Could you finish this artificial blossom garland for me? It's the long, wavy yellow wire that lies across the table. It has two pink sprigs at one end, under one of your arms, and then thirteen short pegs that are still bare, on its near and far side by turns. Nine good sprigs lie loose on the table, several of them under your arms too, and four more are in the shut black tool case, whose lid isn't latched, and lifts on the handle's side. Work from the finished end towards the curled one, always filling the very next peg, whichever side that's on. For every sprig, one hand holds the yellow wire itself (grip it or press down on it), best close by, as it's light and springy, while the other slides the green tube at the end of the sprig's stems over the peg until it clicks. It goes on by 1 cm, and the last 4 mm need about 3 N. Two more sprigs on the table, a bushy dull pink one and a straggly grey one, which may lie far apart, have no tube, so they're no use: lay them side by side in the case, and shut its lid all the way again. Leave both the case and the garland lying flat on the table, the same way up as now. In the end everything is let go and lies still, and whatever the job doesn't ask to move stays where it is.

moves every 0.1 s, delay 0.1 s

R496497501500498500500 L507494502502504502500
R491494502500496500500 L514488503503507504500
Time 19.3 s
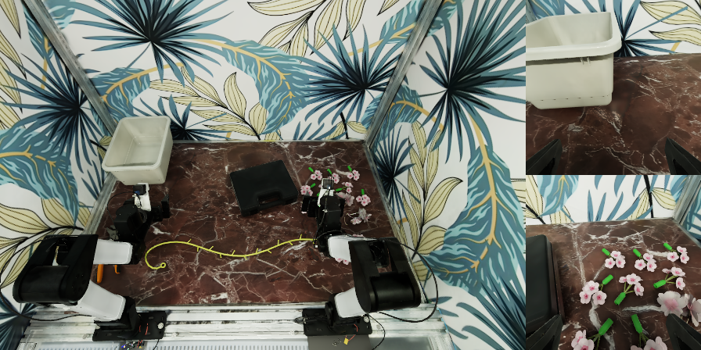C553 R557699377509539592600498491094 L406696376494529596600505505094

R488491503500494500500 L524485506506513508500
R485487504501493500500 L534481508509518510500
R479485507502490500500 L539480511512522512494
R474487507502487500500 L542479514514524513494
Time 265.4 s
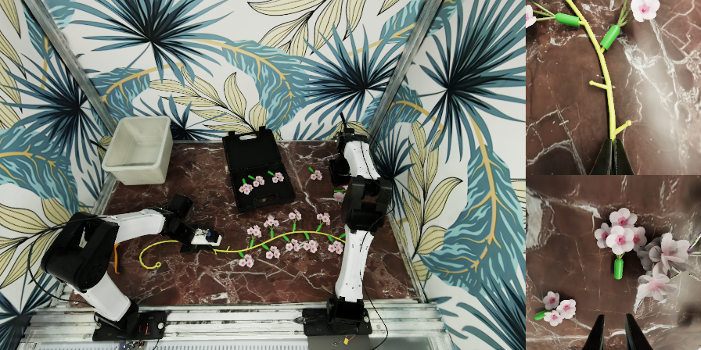C553 R575708395502600507508507401020 L463719331563577490481504402004

R509516497494505498500 L496513489494502503496
R508514497494504499500 L496512489495502503496
R507512496494503499500 L496512489495502503496
R505510494494502499500 L496512489494501503496
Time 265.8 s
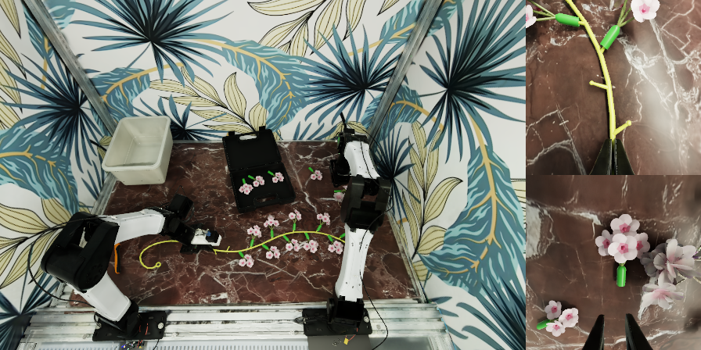C553 R576709396502600506505506400020 L463719331563577490481504402004

R503510493494502499500 L496512489494501502496
R503510493494501499500 L496512489495502502496
R503510493494501499500 L496512489495502503496
R503509494495501499500 L496512489495501503496
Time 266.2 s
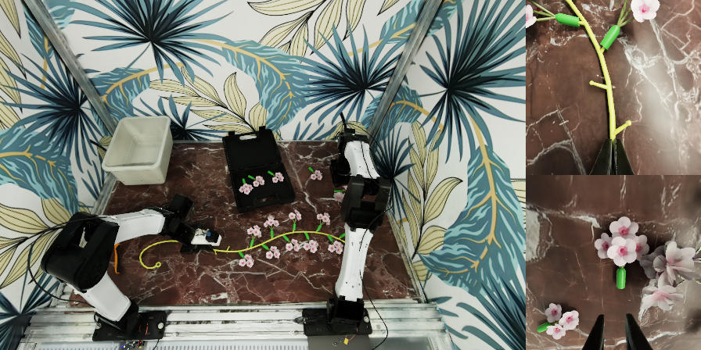C553 R576710396502600505505505400020 L463719331563577490481504402004

R502506495496501499500 L496512489494501503496
R502502497 L496512489494502503496
L496512489494502503496
L496512489495502503496
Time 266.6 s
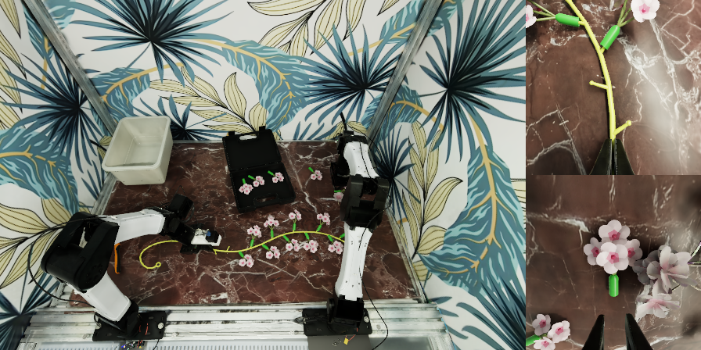C553 R577712395503600501504500400020 L463719331563577490481504402004

L496512489495502503496
L496512489494501503496
L496512489494501503496
R507504501501499500506 L496512489494502503496
R513508501501499500506 L496512489494502503496
R516510501 L496512489495502503496
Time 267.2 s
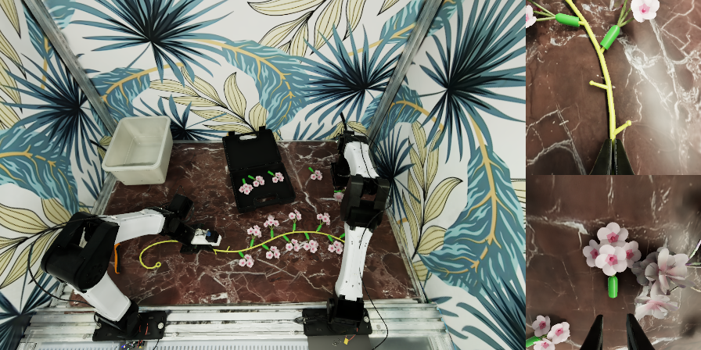C553 R579712395504600501503501400025 L463719331563577490481504402004

R512515501 L496512489495501503496
R505518501499497500500 L496512489494501503496
R499519500499497501500 L496512489494502503496
R498517499499497501500 L496512489494502503496
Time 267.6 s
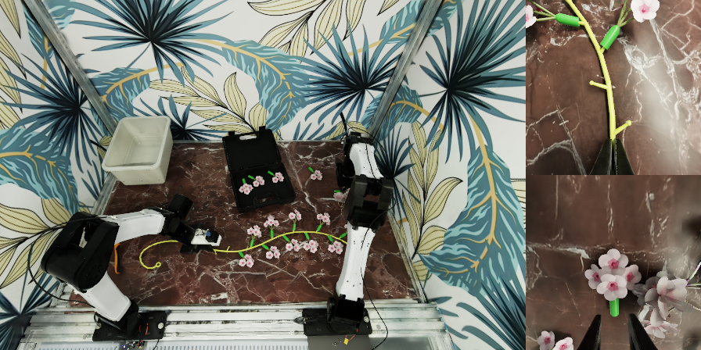C553 R583715395504600501502501400025 L463719331563577490481504402004

R498516498499497501500 L496512489494501503496
R497515500500497501500 L496512489495501503496
R496517499 L496512489495501503496
R496517499 L496512489495501503496
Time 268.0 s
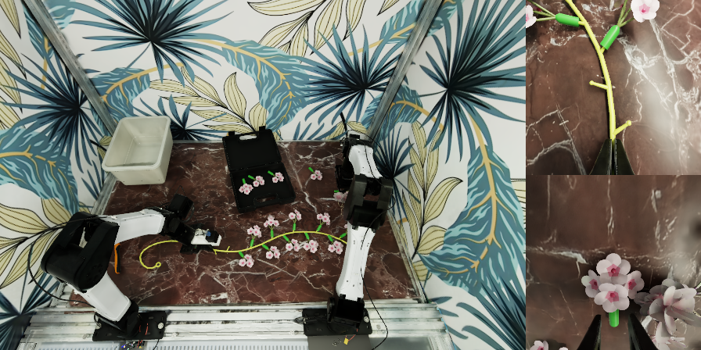C553 R583718395504600501503501400025 L463719331563577490481504402004

R496513500 L496512489494502502496
R496509501 L496512489494502502496
R496508500 L496512489494502503496
R496508499 L496512489495502503496
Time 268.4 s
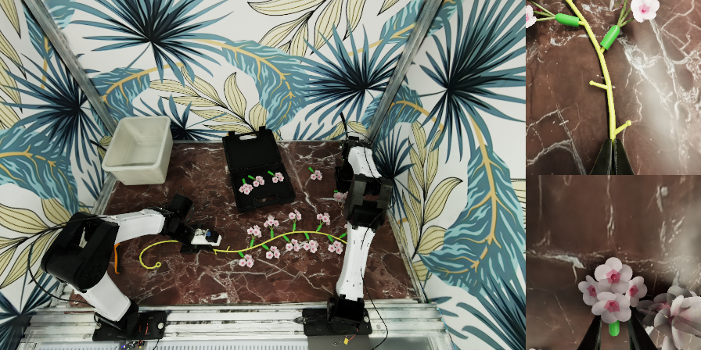C553 R583719395504600502503502400025 L463719331563577490481504402004

R496508499 L496512489495502503496
R497506499 L496512489495501503496
R497504499 L496512489494501503496
R498502499 L496512489494502503496
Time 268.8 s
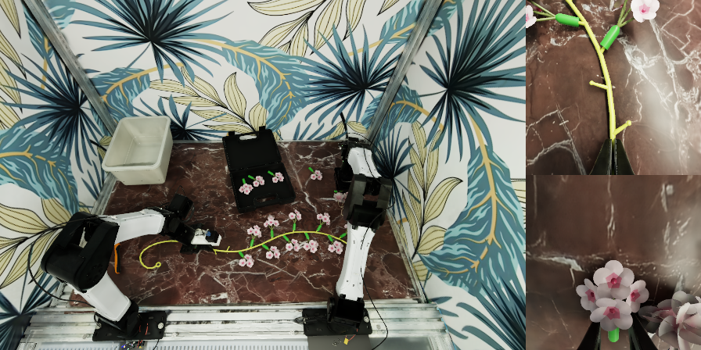C553 R583721395504600501504501400025 L463719331563577490481504402004

R498501499 L496512489494502503496
L496512489495502503496
L496512489495502503496
R496498499 L496512489495501503496
R493497499 L496512489494501503496
R491495499 L496512489494501503496
R491495499 L496512489494502503496
R491495500 L496512489495502503496
R491495500 L496512489495502503496
R491497500 L496512489494501503496
R491499500 L496512489494501503496
R492499500 L496512489494502503496
R492499499 L496512489495502503496
R492499499 L496512489495501503496
R492499499 L496512489494501503496
R492499499 L496512489494502503496
R492499499 L496512489494502503496
R492499499 L496512489495501503496
R492499499 L496512489495501503496
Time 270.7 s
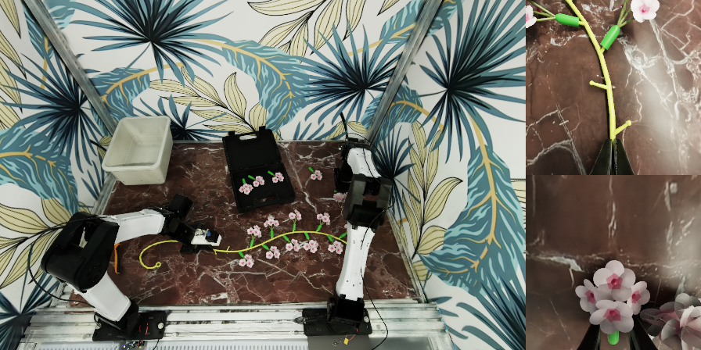C553 R583721395504600501505501400025 L463719331563577490481504402004

R492499499 L496512489495501503496
R492499499 L496512489494502503496
R492499499 L496512489494502503496
R495499499499500501481 L496512489494502503496
R498499500499500501481 L496512489495501503496
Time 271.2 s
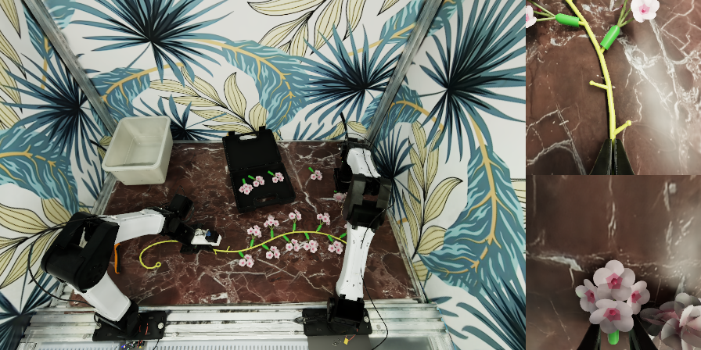C553 R582721394505600501505500400016 L463719331563577490481504402004

R496490505500500501491 L496512489495502503496
R496481511 L496512489494502503496
R496464506 L496512489494502503496
R496450497501499499500 L496512489495501503496
